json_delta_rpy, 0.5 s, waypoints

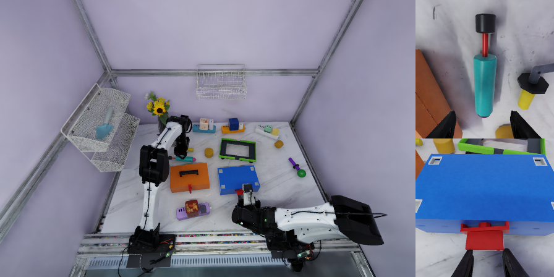R 178 -116 61, 82 9 -56, 12 -99 1, 34. L 433 190 77, 0 1 -100, 99 -10 0, 59. Camera -128 63 874, 64 -1 -77, -2 -100 0

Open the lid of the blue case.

{"right": {"position": {"x": -0.7, "y": -0.4, "z": -0.3}, "rotation": {"roll": 0.0, "pitch": -0.1, "yaw": 0.1}, "grip": 0.63}, "left": {"position": {"x": 0.2, "y": -0.2, "z": -31.1}, "rotation": {"roll": -0.6, "pitch": 0.3, "yaw": -0.1}, "grip": 0.66}}
